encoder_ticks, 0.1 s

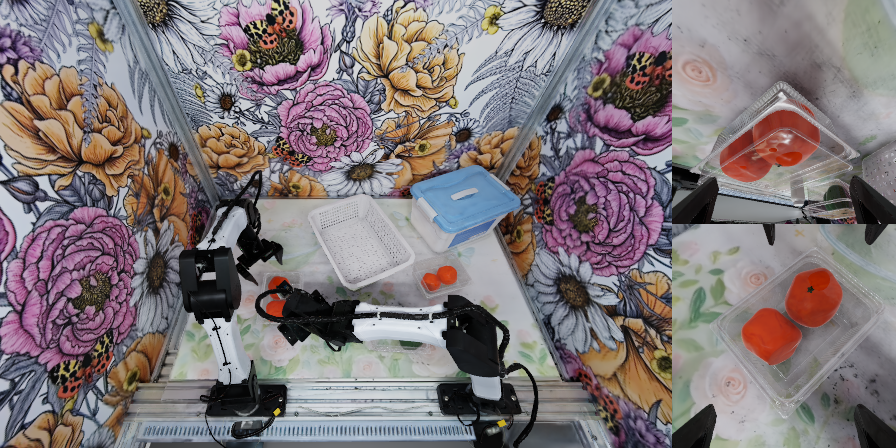R joints 74 115 85 -21 17 19, 195 183 116, 46 49 -74, 74 -67 1, 94. L joints 5 116 96 -84 15 -40, 331 284 112, -21 -27 -94, 72 -69 4, 93. Camera -120 74 891, 64 0 -77, 0 -100 0
2886,3359,3021,1809,2240,2267,94,2100,3366,3139,1090,2219,1594,93

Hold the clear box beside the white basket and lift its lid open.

2885,3379,3002,1856,2257,2278,93,2098,3385,3154,1073,2201,1590,93
